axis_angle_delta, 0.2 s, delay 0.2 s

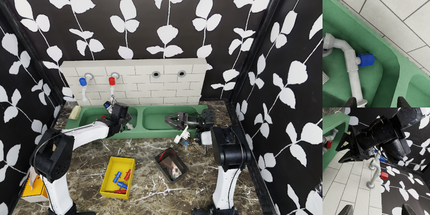R 379 -111 222, 12 99 5, -36 0 93, 56. L 476 123 129, 79 1 -62, 41 -76 50, 45. Camera -143 -71 889, 67 -1 -74, -1 -100 0

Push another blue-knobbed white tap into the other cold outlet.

right position: 0.0 0.0 0.0; rotation: -0.11 -0.68 0.72 0.1; gripper: 5.6
left position: 0.8 0.5 -2.0; rotation: -0.57 0.55 0.61 7.6; gripper: 4.4
